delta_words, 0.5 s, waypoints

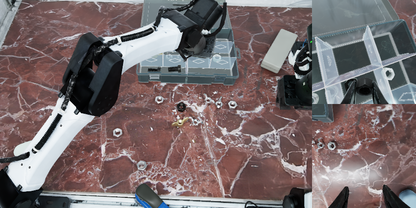R 316 567 356, 2 96 28, 100 -1 -5, 49. L 136 656 606, 30 80 52, 94 -13 -33, 23. Camera 708, 0 85 53, 100 0 0

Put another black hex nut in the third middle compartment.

R right 0 open 1 L right 1 up 3 tipaway 0 open 12
